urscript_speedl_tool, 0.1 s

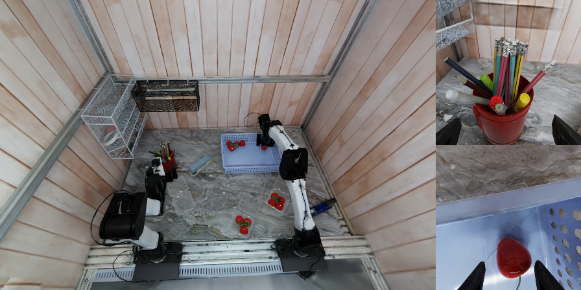R 283 856 694, 12 95 28, 99 -8 -15, 53. L -282 770 492, -10 17 98, 99 -4 10, 94. Camera 900, 0 78 63, 100 1 0

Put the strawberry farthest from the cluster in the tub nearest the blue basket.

speedl(in_tool([-0.002, 0.003, 0.007, 0.00, 0.00, 0.00]), a=5) # right
rq_move(110) # right
speedl(in_tool([0.000, 0.000, 0.000, 0.00, 0.00, 0.00]), a=5) # left
rq_move(0) # left
